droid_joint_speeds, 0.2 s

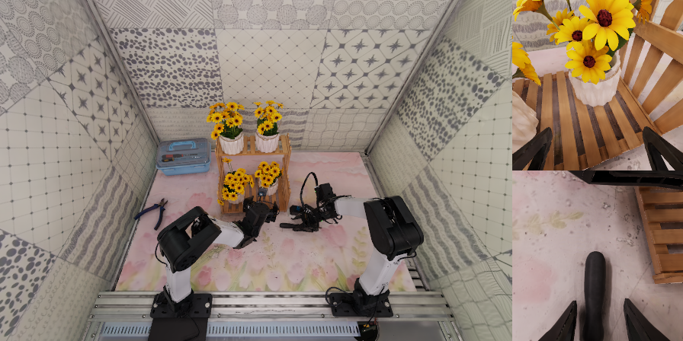R joints 14 106 52 -22 -42 -71, 295 -117 23, 1 69 -72, 100 -1 1, 50. L joints -48 108 44 38 -30 -11, 367 20 86, 88 -25 -39, -28 -96 -2, 94. Camera -108 57 884, 63 -1 -78, 0 -100 0

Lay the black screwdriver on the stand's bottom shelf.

[0.00, -0.01, -0.01, -0.01, 0.02, 0.01, 0.53, -0.01, 0.00, 0.01, -0.03, -0.02, 0.01, 0.00]
